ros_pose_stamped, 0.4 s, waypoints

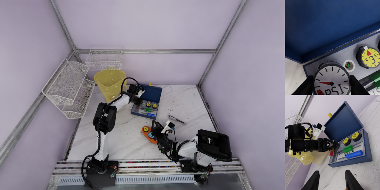R 241 -47 149, 98 21 -8, 8 -65 -75, 40. L 484 68 79, 43 -38 -82, -65 -76 1, 52. Camera -128 64 901, 64 -2 -77, -2 -100 2
right_pose: {position: {x: 0.2411, y: -0.0469, z: 0.1485}, orientation: {x: -0.695, y: 0.234, z: -0.586, w: 0.345}}
right_gripper: {position: 0.0397}
left_pose: {position: {x: 0.4840, y: 0.0681, z: 0.0794}, orientation: {x: 0.895, y: -0.329, z: 0.280, w: 0.109}}
left_gripper: {position: 0.0516}

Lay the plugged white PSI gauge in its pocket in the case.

right_pose: {position: {x: 0.2412, y: -0.0468, z: 0.1486}, orientation: {x: -0.695, y: 0.234, z: -0.586, w: 0.345}}
right_gripper: {position: 0.0394}
left_pose: {position: {x: 0.4843, y: 0.0759, z: 0.0749}, orientation: {x: 0.904, y: -0.321, z: 0.266, w: 0.097}}
left_gripper: {position: 0.0102}
